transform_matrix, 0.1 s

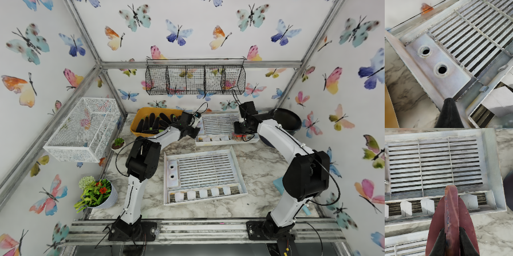R 457 -230 163, 51 -7 -85, -3 -100 6, 17. L 527 18 71, 56 -44 -71, -62 -79 0, 0. Camera -53 42 802, 63 0 -77, -1 -100 0
right matrix: 0.857 -0.033 0.515 0.457 0.001 -0.998 -0.066 -0.230 0.516 0.057 -0.855 0.163; gripper: 0.017
left matrix: 0.556 -0.618 0.556 0.527 -0.434 -0.786 -0.440 0.018 0.709 0.004 -0.706 0.071; gripper: 0.000

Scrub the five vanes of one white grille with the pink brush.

right matrix: 0.871 -0.031 0.490 0.463 0.010 -0.997 -0.080 -0.233 0.491 0.074 -0.868 0.159; gripper: 0.000
left matrix: 0.575 -0.616 0.538 0.524 -0.441 -0.788 -0.430 0.019 0.689 0.010 -0.725 0.065
